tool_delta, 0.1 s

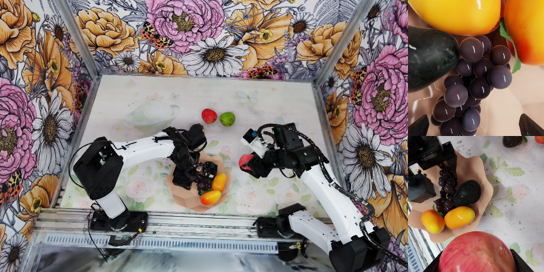R 171 789 366, -59 77 25, 60 21 77, 60. L -27 907 357, 24 96 -17, -24 -11 -96, 92. Camera 982, 2 86 51, 100 -2 0

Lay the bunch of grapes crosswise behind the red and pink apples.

R500500500500500500477 L507489533504503494501
